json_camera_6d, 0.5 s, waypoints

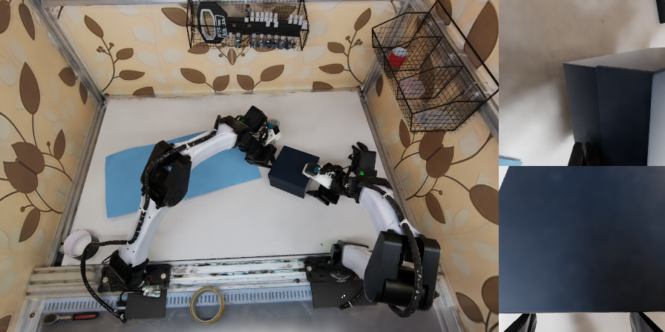R 211 54 885, -53 -3 85, 43 -87 23, 70. L 84 0 934, 64 51 57, 63 8 -78, 0. Camera 875, 1 -51 -86
{"right": {"position": [0.211, 0.054, 0.885], "rotation": [-0.730, -0.489, -0.477, 0.431, -0.872, 0.234], "gripper": 0.070}, "left": {"position": [0.084, 0.000, 0.934], "rotation": [0.441, -0.856, 0.270, 0.626, 0.077, -0.776], "gripper": 0.000}}

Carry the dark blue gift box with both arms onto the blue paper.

{"right": {"position": [0.144, 0.019, 0.878], "rotation": [-0.728, -0.383, -0.569, 0.317, -0.923, 0.217], "gripper": 0.071}, "left": {"position": [0.044, -0.007, 0.898], "rotation": [0.368, -0.899, 0.237, 0.586, 0.026, -0.810], "gripper": 0.000}}
